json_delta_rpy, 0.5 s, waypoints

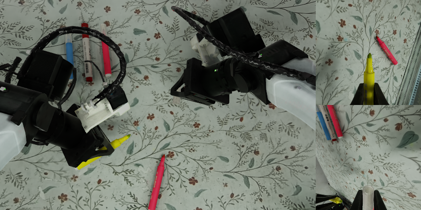R 351 -89 86, 12 60 -79, -22 -76 -61, 14. L 263 75 97, -23 -50 -84, -83 -35 44, 14. Camera 154 -6 750, 26 -5 -97, -17 -99 0

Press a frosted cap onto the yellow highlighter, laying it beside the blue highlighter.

{"right": {"position": {"x": 43.6, "y": 29.0, "z": 22.0}, "rotation": {"roll": 17.9, "pitch": -5.1, "yaw": -20.4}, "grip": 0.00}, "left": {"position": {"x": 34.0, "y": -26.2, "z": 22.0}, "rotation": {"roll": -5.1, "pitch": 7.8, "yaw": 23.0}, "grip": 0.00}}
